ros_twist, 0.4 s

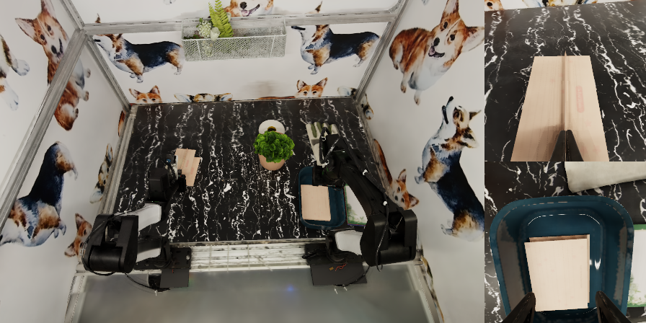R 230 -288 116, 19 -4 -98, -15 -99 1, 58. L 320 264 72, 84 -14 -52, -16 -99 0, 2. Camera -191 1 983, 52 1 -86, -3 -100 -3

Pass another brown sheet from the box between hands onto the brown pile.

right_twist: {linear: {x: 0.001, y: -0.001, z: -0.002}, angular: {x: -0.01, y: 0.01, z: 0.00}}
right_gripper: {position: 0.058}
left_twist: {linear: {x: 0.001, y: 0.001, z: -0.001}, angular: {x: 0.00, y: 0.00, z: 0.00}}
left_gripper: {position: 0.000}
